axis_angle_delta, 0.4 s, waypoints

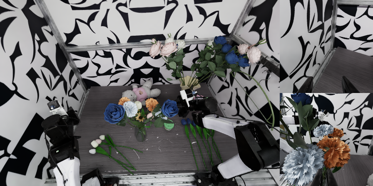R 274 -62 323, -7 99 10, 100 7 3, 5. L 278 436 326, 88 41 -23, 43 -90 0, 41. Camera -75 68 824, 67 0 -74, -4 -100 -3

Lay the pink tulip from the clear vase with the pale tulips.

right position: -1.1 3.4 0.3; rotation: 0.03 -0.51 0.86 6.4; gripper: 2.0
left position: 0.0 0.0 0.0; rotation: -0.10 0.89 -0.44 0.2; gripper: 4.0
